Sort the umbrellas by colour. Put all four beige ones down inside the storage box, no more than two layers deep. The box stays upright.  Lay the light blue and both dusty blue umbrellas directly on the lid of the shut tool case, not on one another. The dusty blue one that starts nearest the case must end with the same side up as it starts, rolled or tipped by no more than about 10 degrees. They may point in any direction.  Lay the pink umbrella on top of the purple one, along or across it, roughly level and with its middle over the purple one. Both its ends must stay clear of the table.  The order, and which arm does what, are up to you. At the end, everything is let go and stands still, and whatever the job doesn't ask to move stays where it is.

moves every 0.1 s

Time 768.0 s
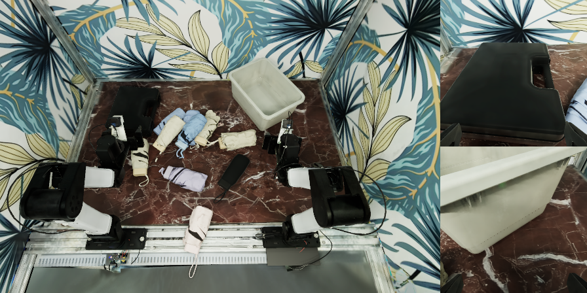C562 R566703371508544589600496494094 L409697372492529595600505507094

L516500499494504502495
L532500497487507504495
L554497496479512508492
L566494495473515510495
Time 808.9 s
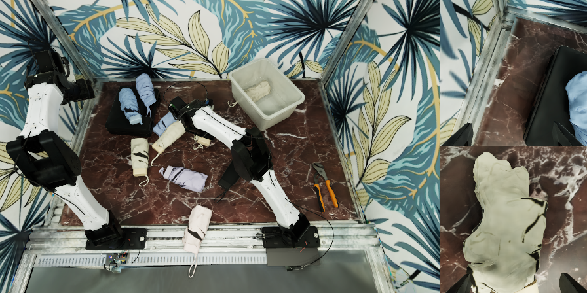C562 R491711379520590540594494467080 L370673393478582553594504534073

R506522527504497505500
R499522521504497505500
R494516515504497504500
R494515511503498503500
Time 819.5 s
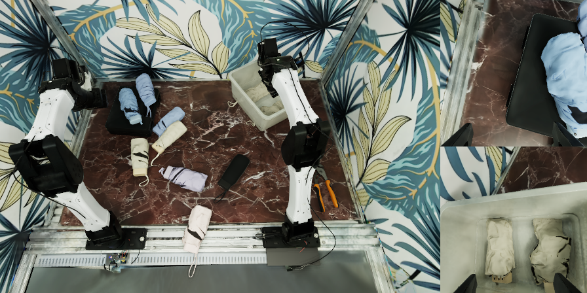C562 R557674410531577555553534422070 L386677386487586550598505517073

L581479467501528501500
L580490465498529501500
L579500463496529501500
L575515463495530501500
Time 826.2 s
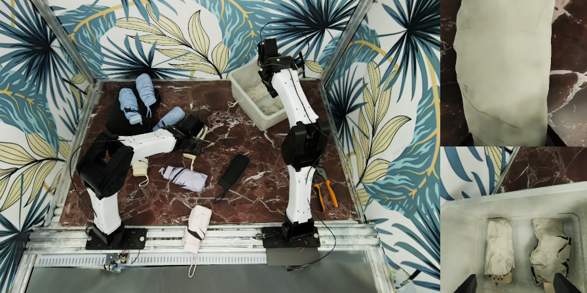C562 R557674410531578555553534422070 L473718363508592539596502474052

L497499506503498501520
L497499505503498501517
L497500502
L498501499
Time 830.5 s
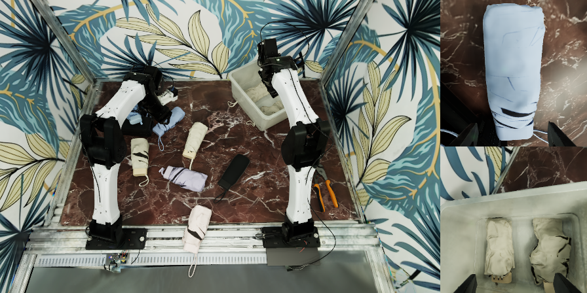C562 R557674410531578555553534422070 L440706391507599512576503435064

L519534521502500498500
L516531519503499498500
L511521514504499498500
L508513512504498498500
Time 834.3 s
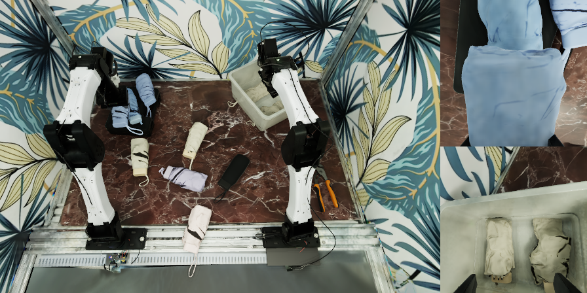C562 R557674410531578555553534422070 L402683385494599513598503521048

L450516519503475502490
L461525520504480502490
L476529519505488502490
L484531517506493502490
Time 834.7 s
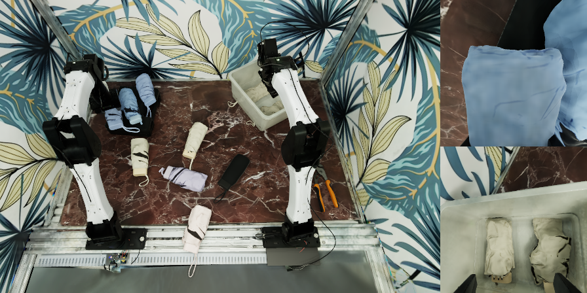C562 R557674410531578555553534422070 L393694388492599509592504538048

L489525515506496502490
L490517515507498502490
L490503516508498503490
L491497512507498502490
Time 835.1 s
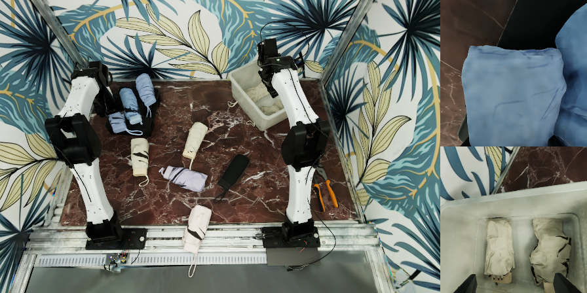C562 R557674410531578555553534422070 L392702391491599511592504539048

L492496506504498502490
L493495503503498501490
L493494502502498501524
L493494502502498501524
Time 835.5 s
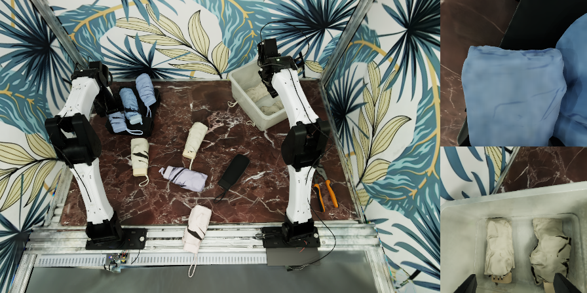C562 R557674410531578555553534422070 L391702391491599512592504540060

L494494502502498501521
L497494502
L498495502
L499494501
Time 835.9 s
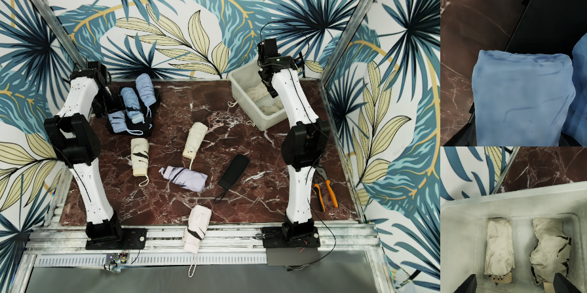C562 R557674410531578555553534422070 L390702392490599513591504541070

L499495501
L499495501
L499495501
L499495501
L499495501
L499495501
L499495501
L499495501
L500496501
L500496501
L500497501
hold
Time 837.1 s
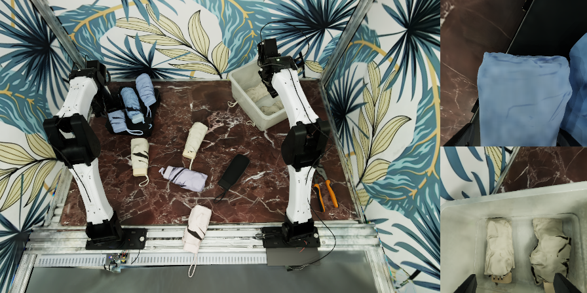C562 R557674410531578555553534422070 L390701392490598514591504541070

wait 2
L501502498
L501502498
L500502498
L500502498
L501502499
L501502499
L500502499
L500502498
L501501499
L501502498
L500501499
L500488499
L500474499
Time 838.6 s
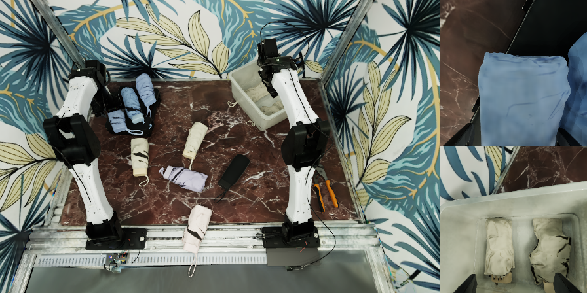C562 R557674410531578555553534422070 L390699392490599514591504541070

L495454495503501501500
L489444490505502502500
L479446477507503504500
L470445470511505505500
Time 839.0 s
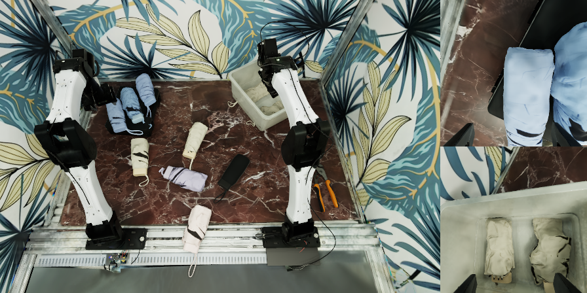C562 R557674410531578555553534422070 L386683388488597520591503542070

L465456472513506506500
L462467482514507507500
L466484499513508506500
L471498508511508505500
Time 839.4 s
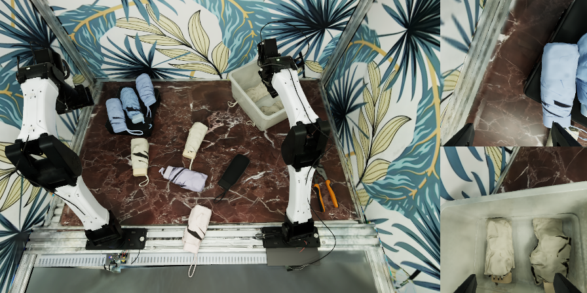C562 R557674410531578555553534422070 L374671377481593531591505541070

L483504513508507502500
L494502513506507501500
L500497514506506501500
L502497512505505500500
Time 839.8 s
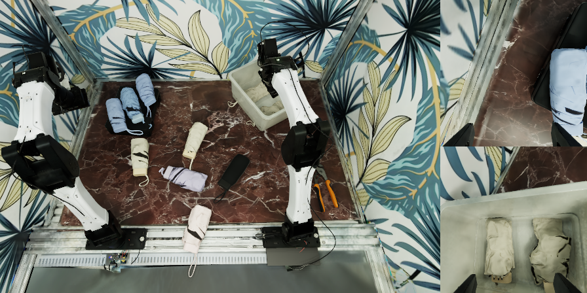C562 R557674410531578555553534422070 L370673378481592534592505538070

L502498510504504500500
L502498509504503500500
L502499507503502500500
L501500505
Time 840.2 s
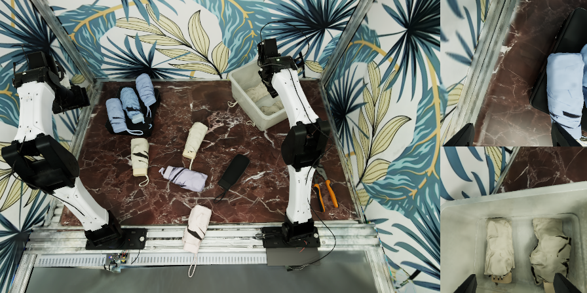C562 R557674410531578555553534422070 L370673380482591537593504536070

L501500503
hold
hold
hold
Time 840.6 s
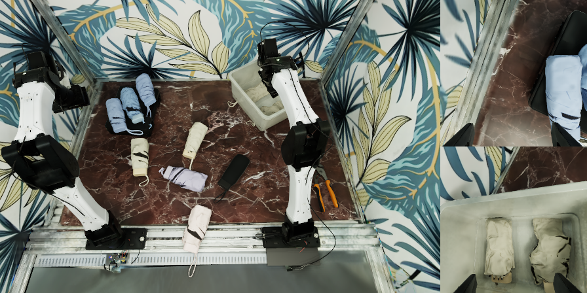C562 R557674410531578555553534422070 L370672381482591538593504536070

hold
R487500491498496499500
R474500482497492498500
R454499467495488496506
R439489457496484496506
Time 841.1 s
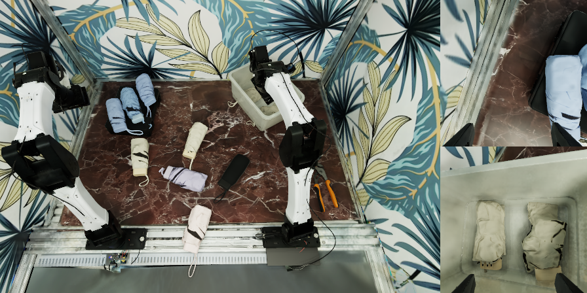C562 R548680404528581551559527424074 L370672381482591538593504536071

R434477451499484496507
R437475448499486495500
R443481447498489494505
R446488446497491494500
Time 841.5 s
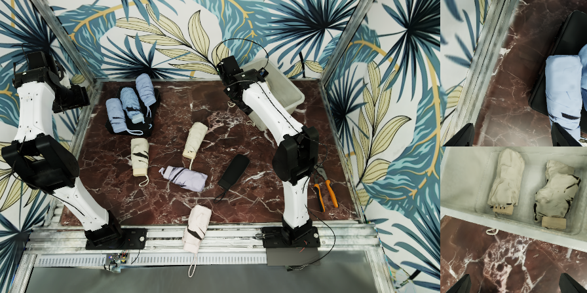C562 R524676389520582554574524437081 L370672381482591538593504536071

R448493444495491493500
R449493443495490493500
R449497447495489492500
R448501451495488493500
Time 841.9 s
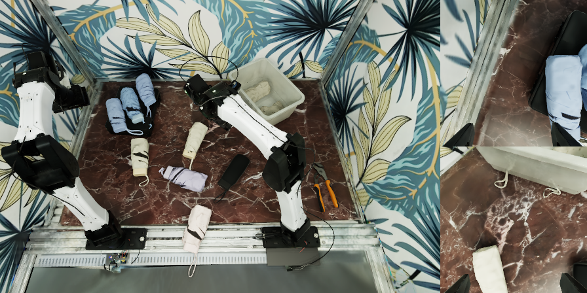C562 R503675372515584553584517449081 L370672381482591538593504536071

R448518460494488492500
R449536465493487490500
R455551475492487489500
R459555483493487490500
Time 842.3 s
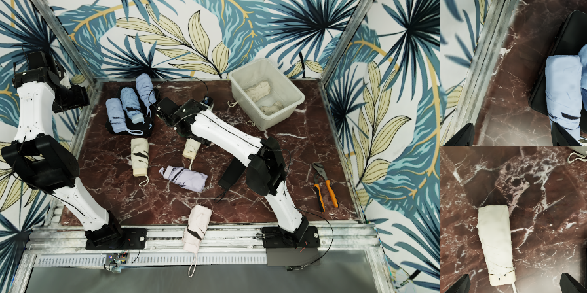C562 R485687361514586548592506462081 L370672381482591538593504536071

R467548492495489493500
R471542498497489496500
R477530500498491499500
R480523500498492499500
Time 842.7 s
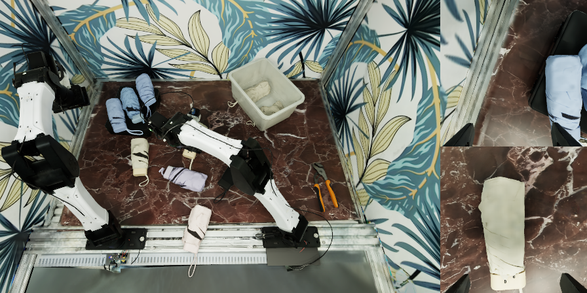C562 R478700360514587547595501470081 L370672381482591538593504536071

R488515499498494499500
R493511498498496498500
R495504497499497499500
R497501497
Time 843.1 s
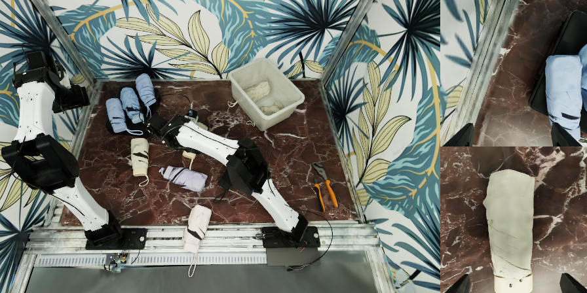C562 R476703360513588546596500473081 L370672381482591538593504536071

R497501497
R498502496
R499502497
R499502498
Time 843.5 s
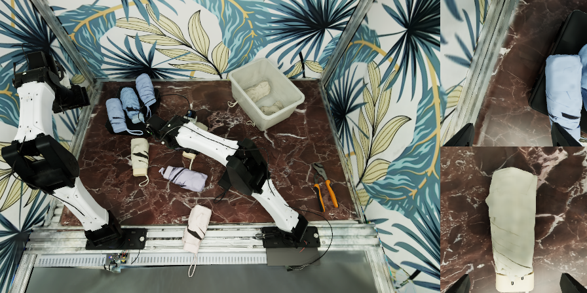C562 R475703360512588546597500474081 L370672380482591538593504536071

R501501499
R501501499
hold
hold
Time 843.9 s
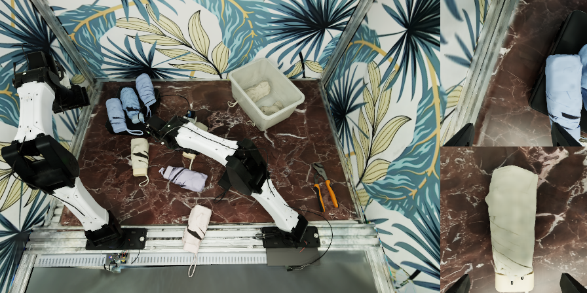C562 R475704360513588546597499474081 L370672380482591538593504536071

hold
hold
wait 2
R502507509
R505514518
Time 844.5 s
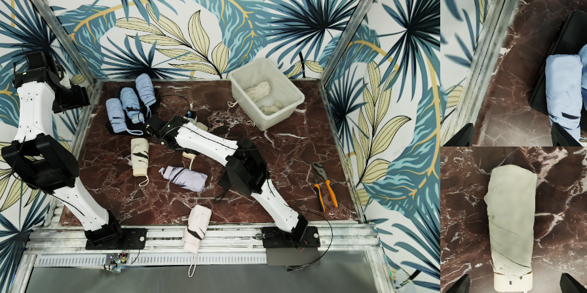C562 R475704359513588546597499475081 L370672380482591538593504536071

R507525526500499500500
R509535531
R510538528
R508539521
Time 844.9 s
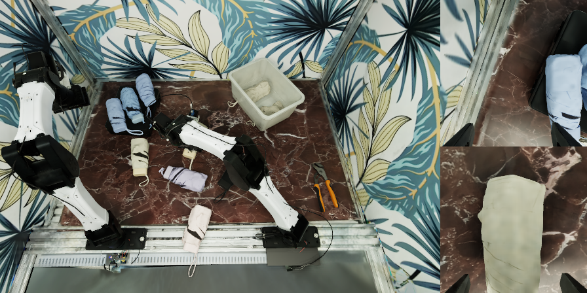C562 R478713367514588545597498475081 L370672380482591538593504536071

R503531513
R500523509
R499514506
R501509505
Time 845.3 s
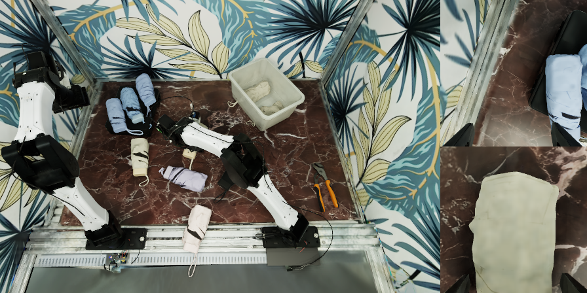C562 R478718369513588546597499476081 L370672380482591538593504536071

R503507503
R505508502
R504506501
R502503501
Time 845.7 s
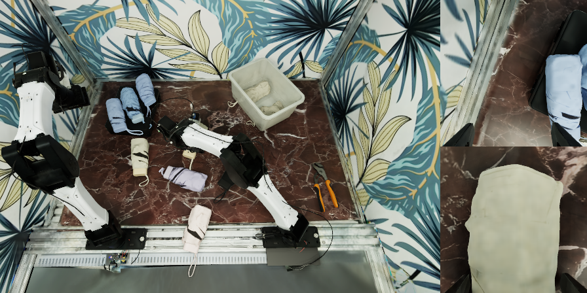C562 R478720369512588546597499476081 L370672380482591538593504536071

hold
hold
hold
hold
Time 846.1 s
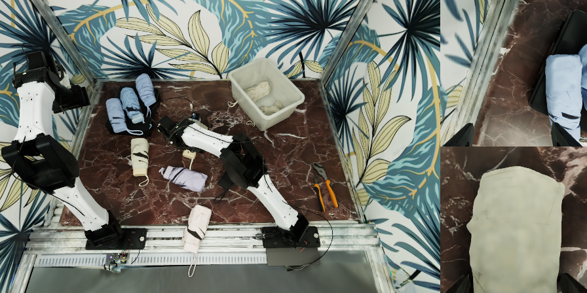C562 R478720369512588546597499476081 L370672380482591538593504536071

hold
hold
hold
R500499500500499500460
R500499500500499500460
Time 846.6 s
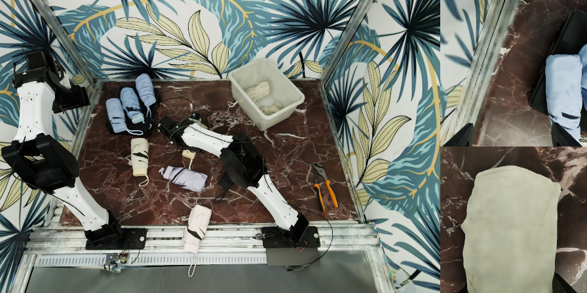C562 R478721369512588546597499476060 L370672380482591538593504536071

R500499500500499501460
R500499500500500501460
R500498500500500501460
R500498500500500501460
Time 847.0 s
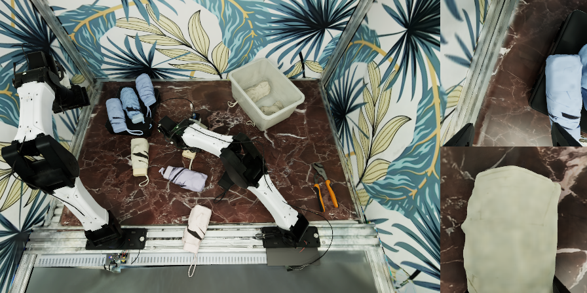C562 R478721369512588546597499477055 L370672380482591538593504536071

R500482500
R500466500
R504446499501501501490
R506427500503503502490
R516409501507508506490
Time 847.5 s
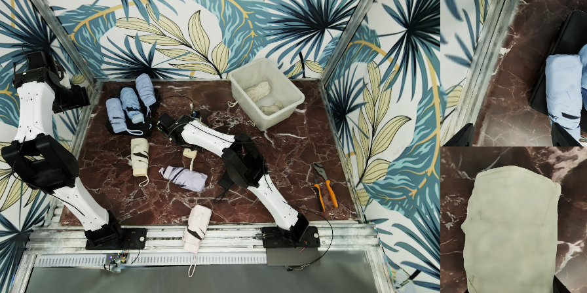C562 R480715368514590542597495477055 L370672380482591538593504536071

R527396501510512509490
R539390502513517511490
R546392504515520511490
R557410513514522510490
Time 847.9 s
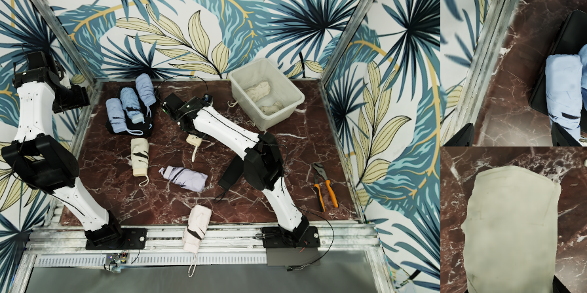C562 R489688368511588547593507464055 L370672380482591538593504536071

R564426522514523509490
R570443535514523508490
R573454542514522508490
R570466547514519507490
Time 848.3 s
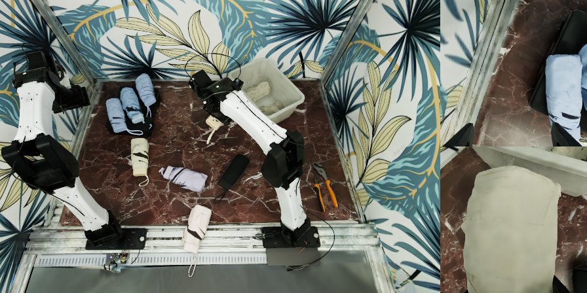C562 R511677379517586549581516444055 L370672380482591538593504536071

R565471551515517508490
R559473554516515509490
R556472556517514510490
R553471556518513509490
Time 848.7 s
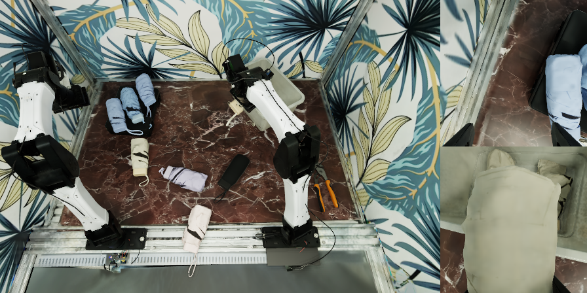C562 R533677393522583551567525430055 L370672380482591538593504536071

R551473557517513509490
R543475556516511508490
R537480553515510507490
R526491542511507505490
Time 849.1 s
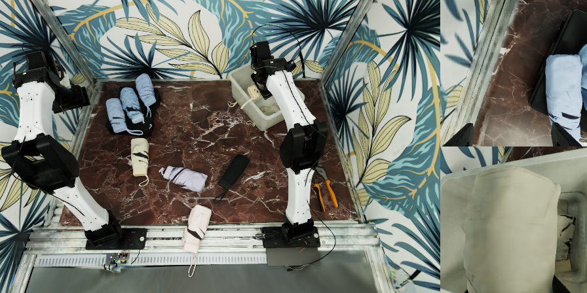C562 R550676408524581554555535424055 L370672380482591538593504536071

R518498534508505504490
R506515527503502502490
R498529523498499501490
R493541520495498500490
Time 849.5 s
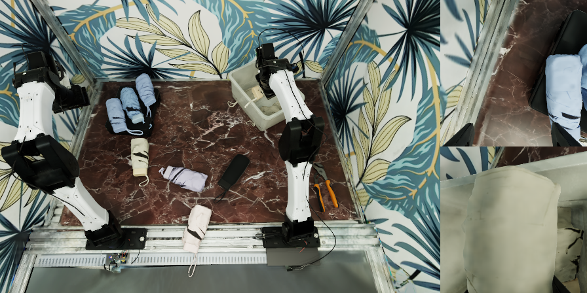C562 R554687413524584549552532421055 L370672380482591538593504536071

R493547518494498499490
R493548515496498499490
R494546515
R495537516503499500490
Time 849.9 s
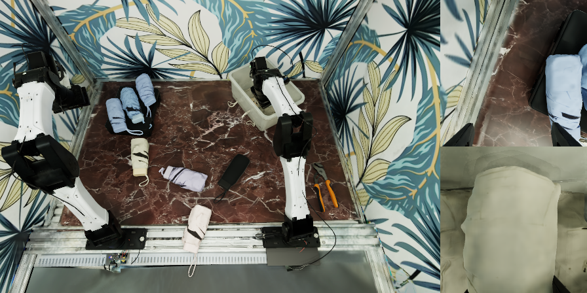C562 R553707414524589539554522418055 L370672380482591538593504536071

R495533518505499500490
R495523520506499500490
R495520516505500499490
R496518511
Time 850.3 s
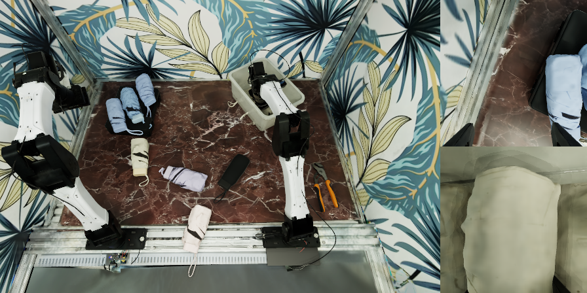C562 R552713418522587543554526420055 L370672380482591538593504536071

R498515506
R501510502
R501505501
R500501502501501499525
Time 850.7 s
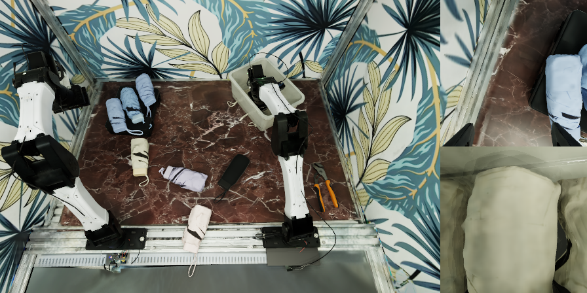C562 R552717418522588542554525420056 L370672380482591538593504536071

R500500503501501499525
R501498504502501499521
R501498503
R501498503
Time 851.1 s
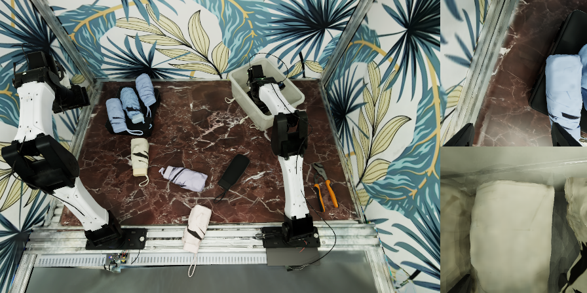C562 R552717418523588542554524420078 L370672380482591538593504536071

R500498503
R499499502
R499499502
hold
hold
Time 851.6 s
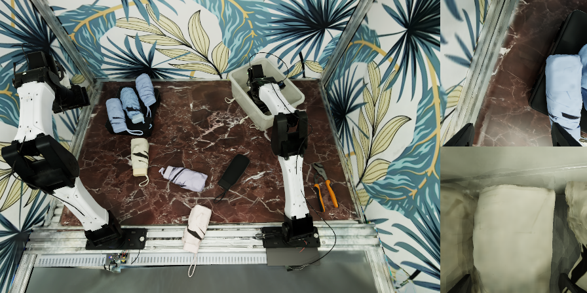C562 R552716419524587543554525420078 L370672380482591538593504536071

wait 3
R499484499502500500500
R500467498505500501500
R501441495509501501500
R503415492513502501500
R505394489516502502500
